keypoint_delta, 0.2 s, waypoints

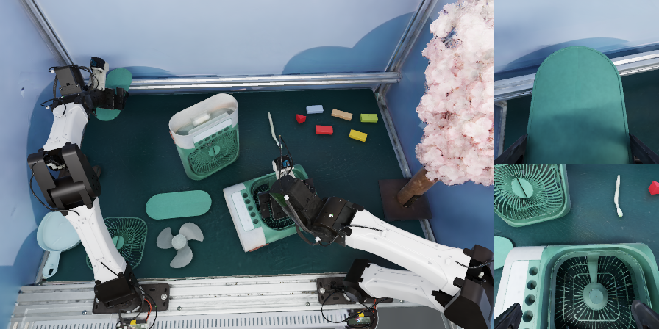R 84 724 342, -27 69 67, 94 5 33, 95. L -446 732 704, 11 60 79, 99 4 -17, 88. Camera 894, 0 86 50, 100 0 0

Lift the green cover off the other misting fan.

R500500500496500498504500501 L476568504482513500489514483
